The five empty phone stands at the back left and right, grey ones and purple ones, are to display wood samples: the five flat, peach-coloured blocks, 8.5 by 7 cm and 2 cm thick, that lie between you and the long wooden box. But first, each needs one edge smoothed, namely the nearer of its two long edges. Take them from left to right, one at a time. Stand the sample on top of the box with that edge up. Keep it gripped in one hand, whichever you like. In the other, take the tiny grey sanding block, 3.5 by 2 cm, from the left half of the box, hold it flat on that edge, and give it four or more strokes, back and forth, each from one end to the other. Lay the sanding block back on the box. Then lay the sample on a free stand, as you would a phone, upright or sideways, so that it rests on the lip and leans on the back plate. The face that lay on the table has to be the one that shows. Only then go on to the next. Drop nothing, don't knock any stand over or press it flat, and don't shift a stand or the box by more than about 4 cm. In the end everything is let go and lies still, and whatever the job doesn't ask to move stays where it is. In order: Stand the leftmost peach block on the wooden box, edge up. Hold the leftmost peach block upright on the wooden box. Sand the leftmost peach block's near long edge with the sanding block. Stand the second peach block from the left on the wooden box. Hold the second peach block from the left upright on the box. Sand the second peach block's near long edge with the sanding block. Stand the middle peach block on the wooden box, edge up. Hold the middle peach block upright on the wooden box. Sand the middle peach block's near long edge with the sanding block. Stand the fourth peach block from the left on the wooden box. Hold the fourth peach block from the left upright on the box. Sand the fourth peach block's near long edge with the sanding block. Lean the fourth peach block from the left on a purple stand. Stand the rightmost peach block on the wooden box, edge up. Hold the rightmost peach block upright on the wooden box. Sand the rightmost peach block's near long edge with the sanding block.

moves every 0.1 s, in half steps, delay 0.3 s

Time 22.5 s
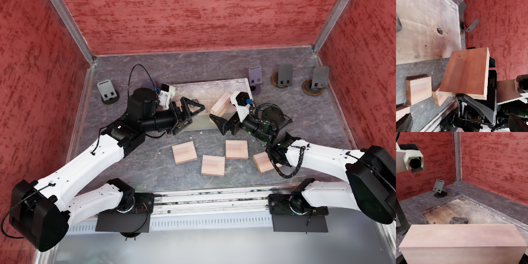C563 R515654359422510562562500579086 L498649347584537538542410495095

R530484549510488503490 L484532529503468538500
R528488548510486503490 L482532531505466541500
R526488546508488501490 L482528527503470536500
R528490546508488501490 L478526530505466541500
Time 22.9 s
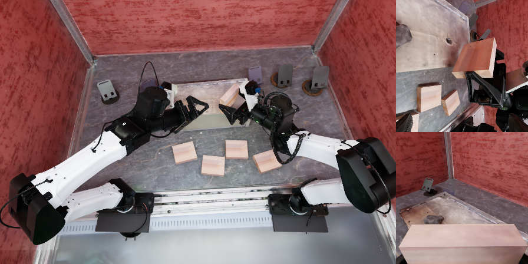C563 R523656370423512563564502577086 L500649349574547547555417497095

R527494544508488501490 L475528532505462544500
R521512536508488501490 L477528532506458549500
R514526523506490500490 L475530532506456551500
R500522506508488501490 L467530534508454551469
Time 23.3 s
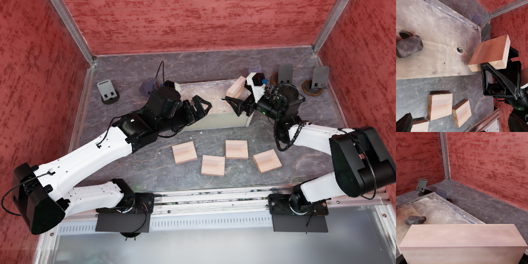C563 R530657379422511562562501578086 L501651351560557557568427501095

R496514500508490501490 L463528533508452553469
R496510496508492501490 L461526531510452553482
R498512496508494501490 L460524529510452555500
R500514496504496500490 L456524529510454555500
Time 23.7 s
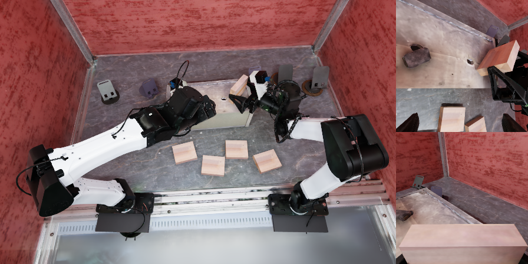C563 R533661384421511560561502579086 L504653355539564566581442508074

R500514496 L454522526510454557500
R500512494 L452520524512454557500
R502512494 L452518520511454559500
R502514494 L450518518513456559500
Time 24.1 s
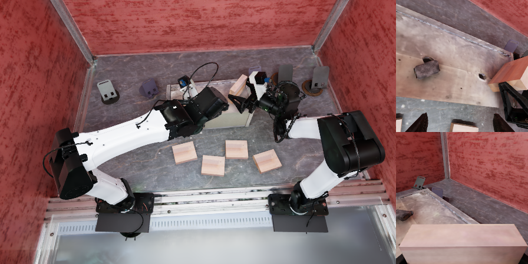C563 R532661384420509559560500580086 L505654359514567573589459520065

R502514494 L449514516513458561500
R502514494 L445516516513458563500
R500510496 L444514518513460565500
R500508498 L440518517512470555500
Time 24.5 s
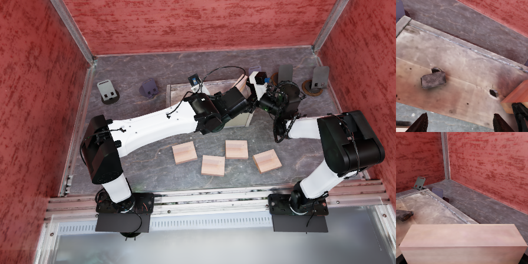C563 R532661384420508559559499580086 L506656363492565575590473533065

R500508498 L437516511508480547500
R500508498 L439508507507488537500
R500508498 L447508510508492531500
R500508500 L451514512506492531500
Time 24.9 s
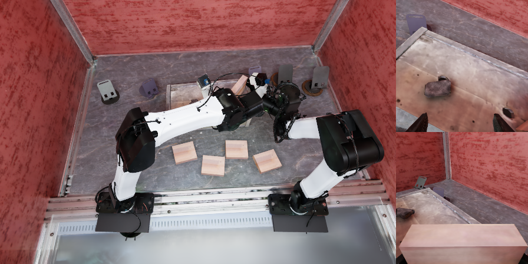C563 R532662384419508559559498581086 L506661367466558574587489548065

R500508500 L453520512504492530500
R500508500 L457522513504494530500
R500508500 L459522511504494530500
R500508500 L461522507502494530500
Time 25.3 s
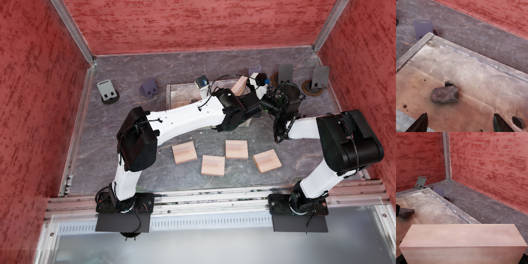C563 R532662384419508558559498581086 L503661368463556574586491550065

R500508500 L461518505502496528500
R500506500 L464514503502496528500
R500508500 L462512503502496528500
R500506500 L462510501502496528500
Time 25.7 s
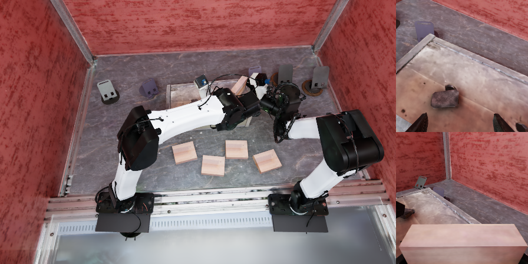C563 R532662384419508558558498581086 L503662370461555574585492551065

R500506500 L466510501500496526500
R500506500 L474506498500498520500
R500506500 L484500499501500512500
R500506500 L490496497
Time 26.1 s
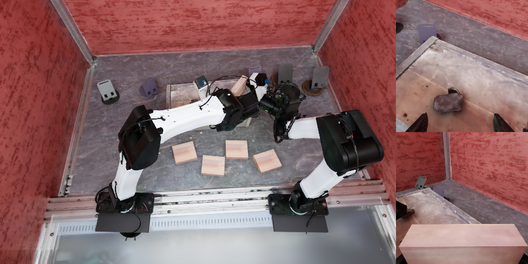C563 R532662384419508558558498581086 L500663370458553574585496552065

R500506500 L496496498
R500506500 L500494500
R500506500 L502496498
R500506500 L502496498
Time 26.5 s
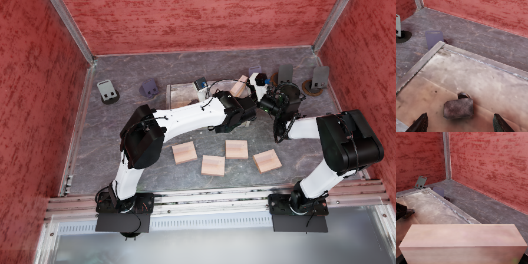C563 R532662384419508558558498581086 L498665370453549574585502553065

R500506500 L502496500
R500506500 L502496500
R500506500 L502496500
R500506500 L502496498
R500506500 L502496500
R500506500 L502496500
R500506500 L495504508500498498500
R500506500 L489512513
R500506500 L485516517500496498500
R500506500 L487518517
R500504500 L495514516
R500504500 L497516512
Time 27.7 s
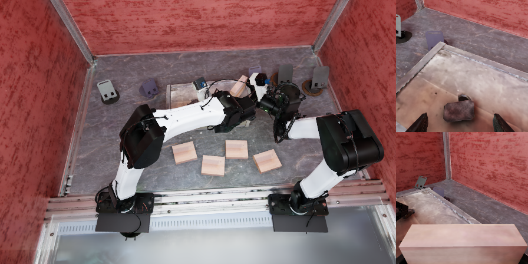C563 R532662384419508558558498581086 L497665371453549573585502553065

R500504500 L497512510
R500504500 L497512510
R500504500 L497510512
R500504500 L497508510
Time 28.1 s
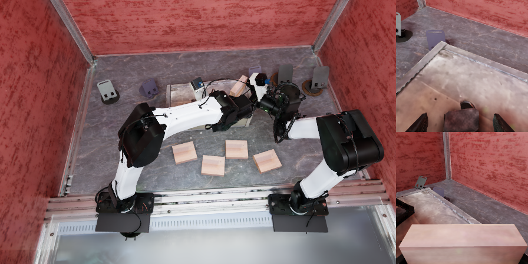C563 R532662384419508558558498581086 L495668373452549573584502554065

R500504500 L500504506
R500504500
hold
hold
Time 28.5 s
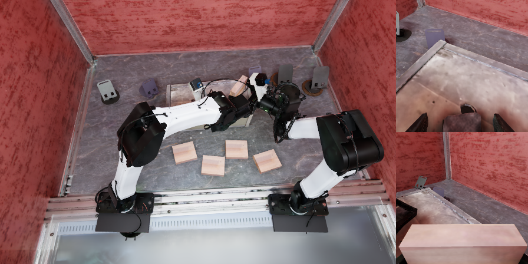C563 R532662384419508558558498581086 L494670374452549573584502554065

hold
R500504500 L500500502500500500460
R500508500 L500500500500500500460
R500508500 L498500500500500500460
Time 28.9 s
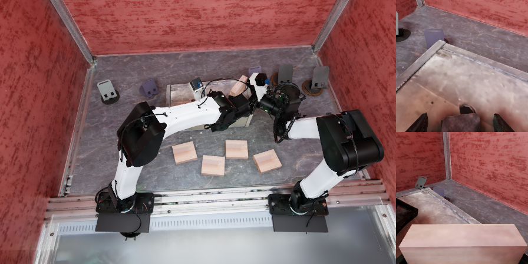C563 R532662384419508558558498581086 L494670374452549573584502554065

R500508500 L498502500498500500465
R500510500 L500476500500502500465
R500510500 L502450502500504500465
R500510500 L510438505500518500490
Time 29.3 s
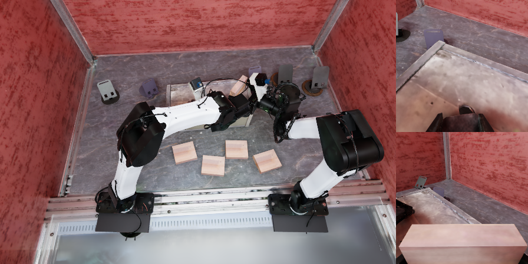C563 R532662384419508558558498581086 L494670374452549573584501554036

R500510500 L519432510500532498490
R500510500 L525446512500542498490
R500510500 L535468515498550500490
R500510500 L546486522496554502490
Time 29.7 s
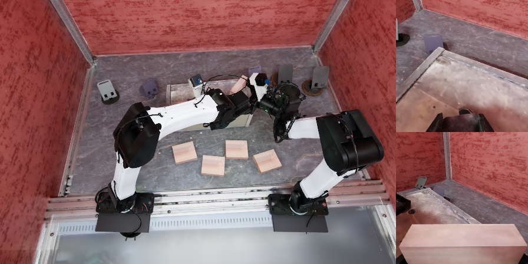C563 R532662384419508558558498581086 L494664374455549575586502550036

R500510500 L556492525496558500490
R500510500 L562486527500560496490
R500510500 L564478525502562494490
R500510500 L566472525503562492490
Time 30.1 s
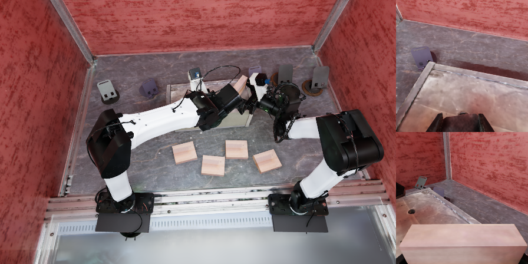C563 R532662384419508558558498581086 L495658374471549582595504531036

R500510500 L568468525503564492490
R500510500 L568470523503564490490
R500510500 L569470519505566490490
R500510500 L569468515505566490490
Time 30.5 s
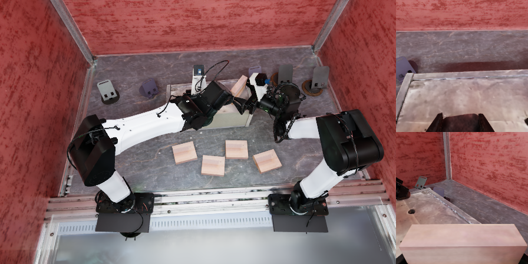C563 R532662384419508558558498581086 L499657376492551586600506505036

R500510500 L571464514507568489490
R500510500 L571460512507568489490
R500510500 L571460510507568489490
R500510500 L572458508507568487490
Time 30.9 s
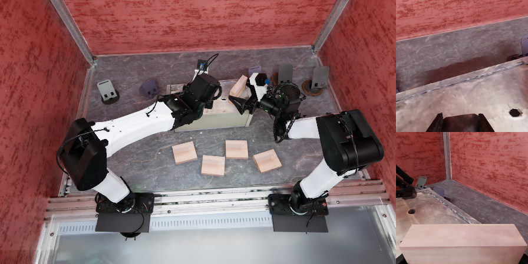C563 R532662384419508558558498581086 L503656378515553583597506479036

R500510500 L572452508507570487490
R500510500 L571444510509570485490
R500510500 L575436510509570483490
R500510500 L578442508509570485490
